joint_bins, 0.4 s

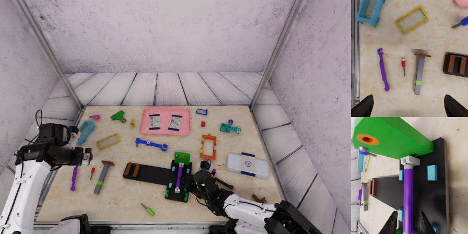R joints 42 62 10 15 -1 65, 216 -109 56, 60 53 -59, -12 -68 -73, 26. L joints 10 63 65 -67 4 9, 249 334 212, 45 0 -89, 0 -100 -1, 90. Camera -133 -67 892, 66 0 -75, 0 -100 0

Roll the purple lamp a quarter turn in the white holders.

130 151 134 147 130 130 73 128 128 128 128 128 128 255
